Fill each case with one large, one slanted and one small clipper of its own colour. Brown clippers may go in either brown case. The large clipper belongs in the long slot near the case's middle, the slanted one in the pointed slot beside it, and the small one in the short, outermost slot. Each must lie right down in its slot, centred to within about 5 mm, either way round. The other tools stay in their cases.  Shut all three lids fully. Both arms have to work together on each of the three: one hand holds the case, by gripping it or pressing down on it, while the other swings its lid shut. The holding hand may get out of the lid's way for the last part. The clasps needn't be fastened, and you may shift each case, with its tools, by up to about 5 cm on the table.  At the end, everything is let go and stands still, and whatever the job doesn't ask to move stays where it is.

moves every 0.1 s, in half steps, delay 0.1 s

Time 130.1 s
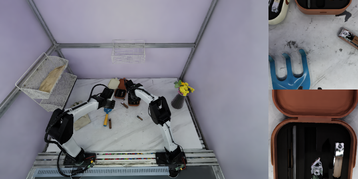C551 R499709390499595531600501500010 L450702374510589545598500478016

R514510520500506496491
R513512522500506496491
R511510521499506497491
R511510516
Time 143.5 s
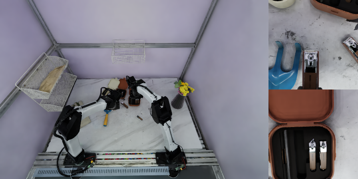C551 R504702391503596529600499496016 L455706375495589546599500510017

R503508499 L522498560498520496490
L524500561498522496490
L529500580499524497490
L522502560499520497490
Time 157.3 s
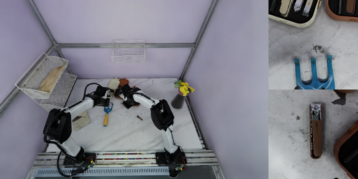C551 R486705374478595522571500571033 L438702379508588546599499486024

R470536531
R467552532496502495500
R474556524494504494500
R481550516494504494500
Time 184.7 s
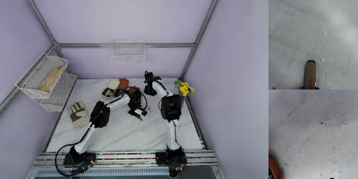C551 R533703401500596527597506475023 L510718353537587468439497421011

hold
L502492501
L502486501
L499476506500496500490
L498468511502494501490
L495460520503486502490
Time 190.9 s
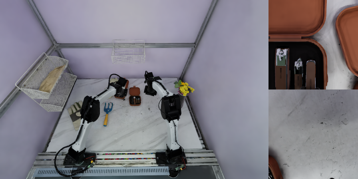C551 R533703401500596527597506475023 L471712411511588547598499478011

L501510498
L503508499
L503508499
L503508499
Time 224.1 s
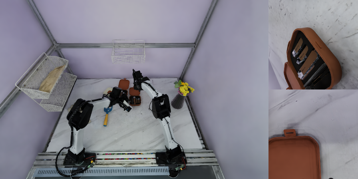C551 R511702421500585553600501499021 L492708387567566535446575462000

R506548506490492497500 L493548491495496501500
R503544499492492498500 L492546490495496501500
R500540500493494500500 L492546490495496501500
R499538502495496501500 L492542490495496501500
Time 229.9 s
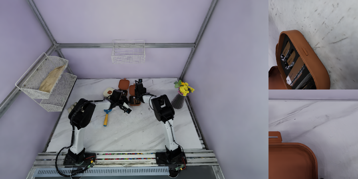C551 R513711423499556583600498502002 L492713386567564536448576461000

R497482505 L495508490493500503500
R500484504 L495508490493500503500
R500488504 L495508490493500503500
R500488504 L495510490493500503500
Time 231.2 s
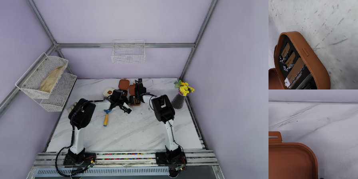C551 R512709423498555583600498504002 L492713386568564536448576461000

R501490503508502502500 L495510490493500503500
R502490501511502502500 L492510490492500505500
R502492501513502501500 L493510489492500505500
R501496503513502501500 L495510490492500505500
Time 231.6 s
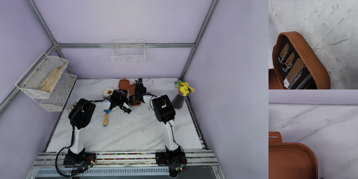C551 R512708423497554584600499504003 L492713386568564536448576461000

R501498503512502500500 L495510490492500505500
R500498504510502499500 L495510490492500505500
R501500505508502498500 L495510490493500503500
R500500504507502497500 L495510490493500503500
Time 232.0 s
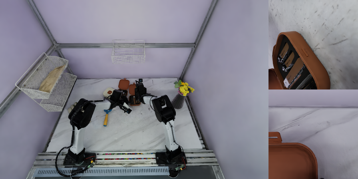C551 R512707423496551586600500504003 L492713386567565536448576461000

R500500504507502497500 L493510489493500503500
R501500505507502497500 L495510490493500503500
R502500504504504498500 L495510490493500503500
R502502504 L495510490492500502500
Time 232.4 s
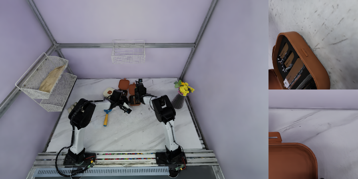C551 R512707423496549587600500505003 L492713386567565536448576461000

R505504503 L495510490492500502500
R505506503 L496510488493500503500
R505506503 L496510488493500503500
R505506503 L496510488493500503500
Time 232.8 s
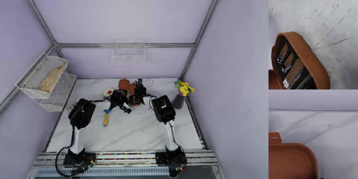C551 R511706423496549587600499504003 L492713386567565536448576461000

R505506503 L495510490493500503500
R505506503 L495510490493500503500
R505506503 L496510488492500502500
R505506503 L496510488492500502500
R505506503 L496510488492500502500
R504502505500502500540 L496510488493500503490
R503500507502502501540 L495510490492500505500
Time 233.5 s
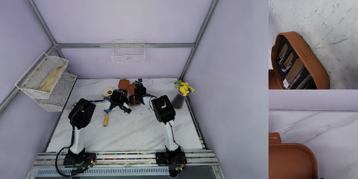C551 R512705423498547588600499503011 L492713386567565536448576461000

R493498503499496502540 L495510490493500503500
R475514487491488499526 L493510491492500505500
R465516481484480500517 L493510491493500503500
R462510482481474500505 L495510490493500503500
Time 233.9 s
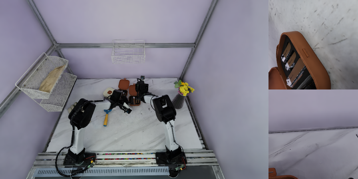C551 R516698428504538592600502495065 L492713386567565536448576460000

R461510476473464502500 L495510490493500503500
R462516470464456502500 L495510490493500503500
R465522461454446503500 L495510490493500503500
R461522453449440504500 L495510490493500503500
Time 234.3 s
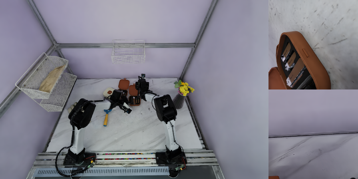C551 R517695431497540591600505501067 L492713386567565536448576460000

R456526445444434508500 L496510488493500503500
R452532436442432512500 L495510490493500503500
R448540427440430515500 L495510490493500503500
R448546420439430520500 L495510490493500503500
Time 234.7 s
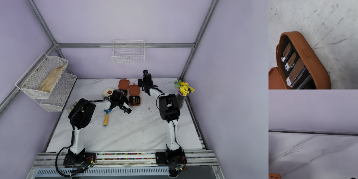C551 R519691433480551584598510517067 L492713386567565536448576460000

R445552416439432524500 L496510488493500503500
R445564413437432527500 L496510488493500503500
R446580412435434531500 L495510490493500503500
R446588407434434533500 L495510490493500503500
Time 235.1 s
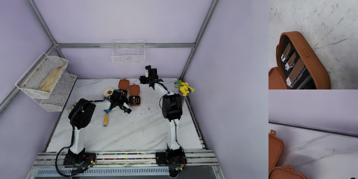C551 R520685434459556572591522534067 L492713386567565536448576460000

R447584401435436538500 L495510490493500503500
R447568401439438543500 L495510490493500503500
R447552401441440548500 L495510490493500503500
R448542404445442553500 L495510490493500503500
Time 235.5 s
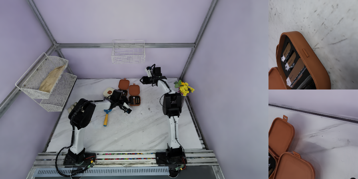C551 R520690432440559554580540545067 L492713386567565536448576460000

R448538404446444556500 L495510490493500503500
R449536402446446559500 L495510490493500503500
R449536406450452556500 L495510490493500503500
R451536410452456553500 L496510488493500503500
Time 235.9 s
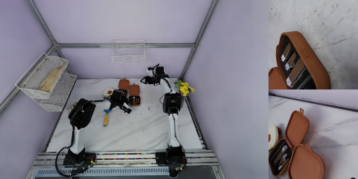C551 R520692431423551537563558552067 L492713386567565536448576460000

R452542417457464544500 L495510490493500503500
R454546428463470538500 L495510490493500503500
R455554431467474532500 L495510490493500503500
R459558436470476526500 L496510488493500503500
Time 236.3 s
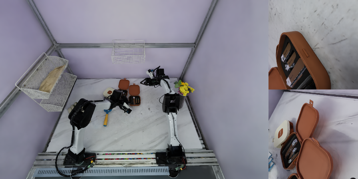C551 R518696429414544527551568553067 L492713386567565536448576460000

R460560439469478524500 L496510488493500503500
R462560440471480522500 L495510490493500503500
R462554440472480520500 L495510490493500503500
R460550439472482520500 L495510490493500503500
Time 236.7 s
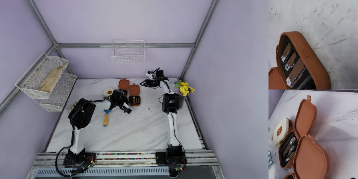C551 R518701428413542525549569553067 L492713386567565536448576460000

R459546440473482521500 L495510490493500503500
R460540439472482520500 L495510490493500503500
R459532440472482520500 L495510490493500503500
R459532440472482520500 L496510488493500503500
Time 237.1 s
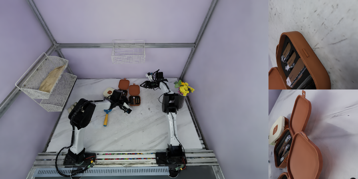C551 R518705428413542526549569553067 L492713386567565536448576460000

R460534439472482520500 L495510490493500503500
R461536437470482519500 L495510490493500503500
R460536434467482520500 L495510490493500503500
R459532436467482520500 L496508491493500503500
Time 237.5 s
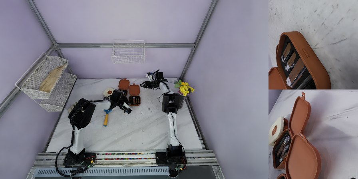C551 R518705429413541527549568554067 L492713386567565536448576460000

R460532434467482520500 L495510490493500503500
R460532434467482520500 L495510490493500503500
R463528438468482518500 L495510490493500503500
R470516449475484515500 L496510488493500503500
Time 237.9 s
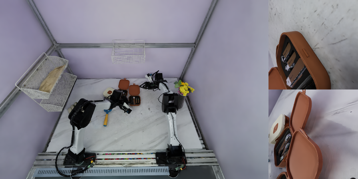C551 R516708427412541523546572552067 L492713386567565536448576460000

R483502462481488512500 L495510490493500503500
R493486477491492511500 L495510490493500503500
R499478490498496508500 L495510490493500503500
R502482497 L495510490493500503500
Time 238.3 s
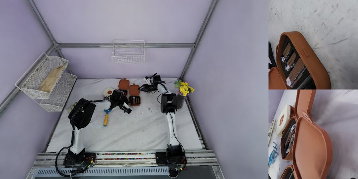C551 R513711421408538514540579546067 L492713386567565536448576460000

R503486502 L495510490493500503500
R502488504 L496510488493500503500
R501488505 L496510488493500503500
R501492505 L495510490493500503500
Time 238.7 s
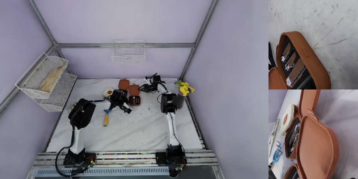C551 R512710420408536513538580546067 L492713386567565536448576460000

R500492504 L495510490493500503500
R501494503 L495510490493500503500
R501494503 L495510490493500503500
R501494503 L495510490493500503500
R501496503 L495510490493500503500
R501496503 L496510488493500503500
R501496503 L495510490493500503500
R501496503 L495510490493500503500
R501496503 L495510490493500503500
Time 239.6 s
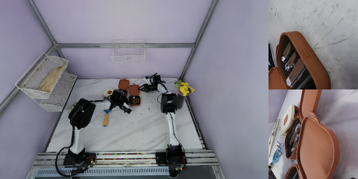C551 R512710421408536513538580547067 L492713386567565536448576460000

R502496501 L497510489493500503500
R500496500 L495510490493500503500
L495510490493500503500
R498498499 L495510490493500503500
R494498499 L495510490492500505500
R487502495 L495510490492500505500
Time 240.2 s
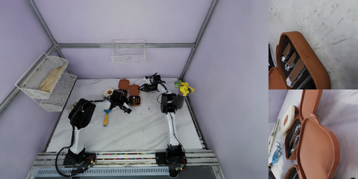C551 R512709421408536513538579548067 L492713386567565536448576460000

R483504494 L493510489492500505500
R475506492 L493510489492500505500
R469506493 L493510489492500505500
R471502494 L493510489492500505500
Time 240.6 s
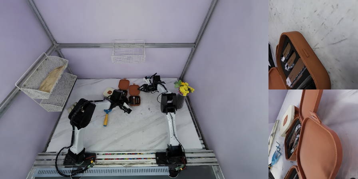C551 R511710420408536514538579548067 L492713386567565536448575460000

R479498497 L495510490492500505500
R488490500 L495510490492500505500
R495482501 L495510490492500505500
R493470500 L495510490493500503500
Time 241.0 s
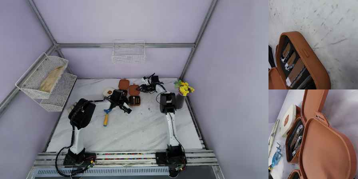C551 R508709420408536513538579548067 L492713386567565536448575460000

R490458501 L495510490493500503500
R486442496497500501500 L495510490493500503500
R483426490498498503500 L495510490493500503500
R483414474498496503500 L495510490493500503500
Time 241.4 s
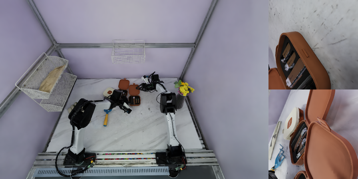C551 R507705420408536514538579548067 L492713386567565536448575460000

R484408460500494504500 L495510490493500503500
R487418441498492503500 L495510490493500503500
R490436424495492504500 L495510490493500503500
R491464410493494503500 L495510490493500503500
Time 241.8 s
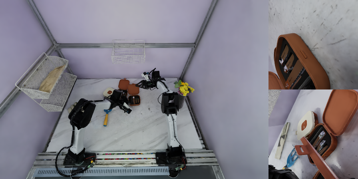C551 R507691415408535514538578550067 L492714386567566535448575459000

R492484404493494503500 L495510490493500503500
R491498413498494503500 L495510490493500503500
R490502427502496504500 L495510490493500503500
R490506454502496504500 L495510490493500503500
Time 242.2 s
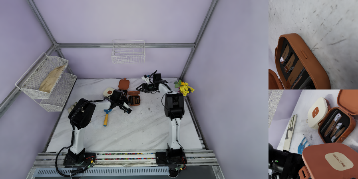C551 R507687401408536512537580547067 L492714386567566535448575459000

R492508467 L495508490493500503500
R492508474 L496508491493500503500
R493510477 L499498497499500502500
R493504484 L501488503501500498500
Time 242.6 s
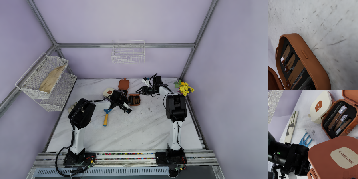C551 R507688395407536512537579549067 L492714386567566535448575459000

R492502493 L501488503
R492502493 L503480507504500498500
R493504491 L504476509507500497500
R493504491 L507472511508500495500
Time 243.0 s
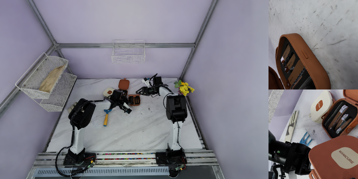C551 R507688395407536512537579550067 L492714386567566535448575459000

R493502491 L508466514510500495500
R496500495 L510460518511500493500
R498500496 L509462517511500493500
L510458518513500494500
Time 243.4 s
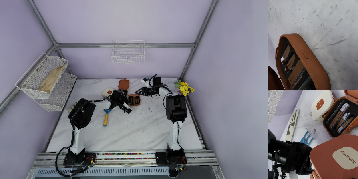C551 R506689394407535511536579549067 L492714386567566535448575459000

L511456521514500492500
L511456521514500492500
L511456521514500492500
L511456521513500494500
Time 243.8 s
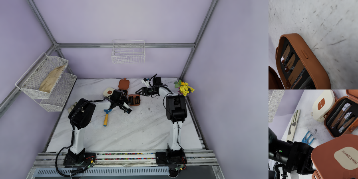C551 R506688394407534511535580549067 L492714386567566535448575459000

L511456521513500494500
L511456521513500494500
L510460518511500493500
L510460518511500493500
L510462515511500493500
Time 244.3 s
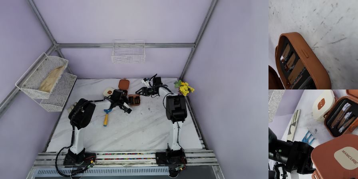C551 R506689394407534511535580549067 L492714386566566536447574459000

L510462515511502493500
L512464512511502493500
L512464512510502492500
L510468511510502492500
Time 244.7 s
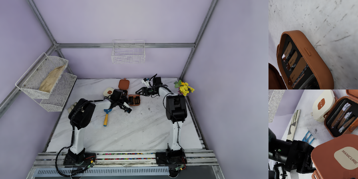C551 R506689394407534511535580549067 L492713387565566537448575459000

L508476507509502493500
L505486503505502496500
L504496498
L502502497
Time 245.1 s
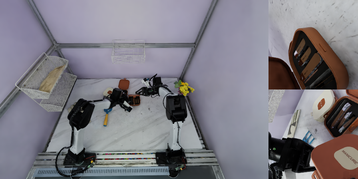C551 R506689394407534511535580549067 L493709389567562540450578463000

L502504497
L502504497
L500504496
L499504497
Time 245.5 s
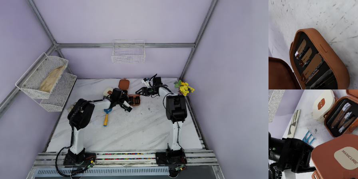C551 R506689394407534511535580549067 L493708389568562540450578463000

L499504497
L499504497
L499504497
L498504499
L498504499
L498492496501500498500
L496478495504500498500
R499502497 L489468487507500497500
R500504496 L483462478507500497500
R499512486 L475464464507500497500
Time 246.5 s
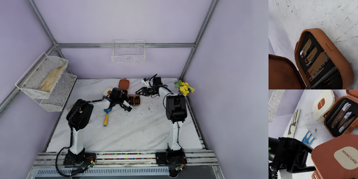C551 R506689393407535511535580548067 L493705388569560541451580465000

R499516478 L468468460
R500524469 L460472450
R497520466509500501500 L456472448
R495502481513500501500 L466484463
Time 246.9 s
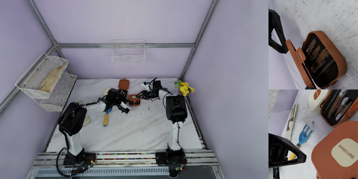C551 R506696388407536509536582544067 L488698381570558542452581467000

R495502490515500502500 L466498463
R495502497515500502500 L467516462494500506500
R497508493513502501500 L464526460491500507500
R496510495511502502500 L468522467491500507500
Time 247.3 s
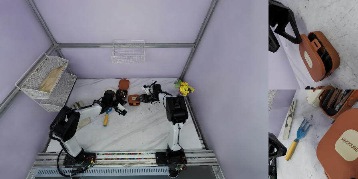C551 R506700384407535509535582545067 L484695375570557543453582467000

R496506500511502502500 L473522472491502507500
R497500505512500500500 L474528473491502507500
R498498508512500500500 L478530475490502508500
R498500508509500501500 L482528480491500507500
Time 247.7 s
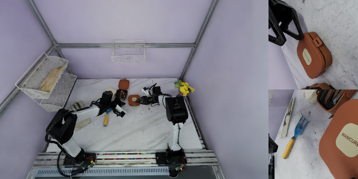C551 R506703382407535509535582546067 L481695372570559541452581466000

R497508505509500501500 L486524485494500506500
R497512505507500500500 L486522485494500506500
R497512505505500499500 L487520487494500506500
R497512505 L487518490495500504500
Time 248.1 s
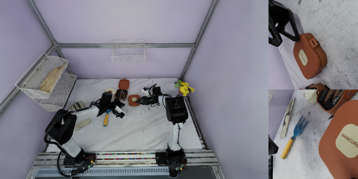C551 R506704382407534510535581547067 L480696371569560540451580465000

R497514505 L489520491495500504500
R497516505 L489520491495500504500
R498514503 L489520491495500504500
R498514503 L491516492
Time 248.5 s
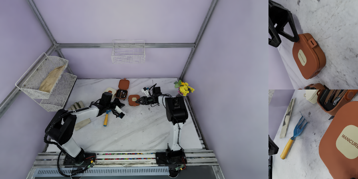C551 R506704382407534510535581548067 L480697370569560540451579464000

R500514504 L493510496
R499514506 L497506498
R500514504
R500512504
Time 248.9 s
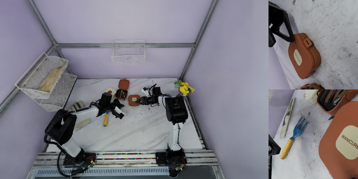C551 R506704382406534510534580549067 L479698370568562539450578463000

R501510503
R502510501
R502510501
R502510501
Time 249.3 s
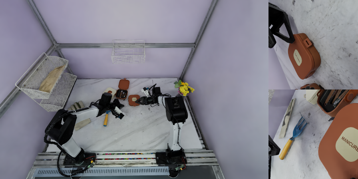C551 R505704382406534510534580550067 L479698369568562539450578463000

R502510501
R502510501
R502506501 L496498507500496500500
R503502499 L493496512500492500500
R500490500 L482492526499482502500
R500478500 L473488542499474502500
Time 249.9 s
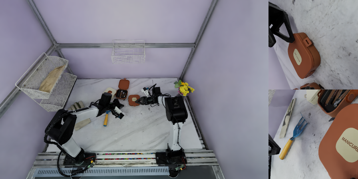C551 R505704382406533510534580550067 L478698370568562539450578463000

R495460504497504493500 L458484563500462500500
R489442507497506489500 L449476581501452498500
R476426516498508480500 L446476594504446498500
R468410523499510474500 L445480600504444498500
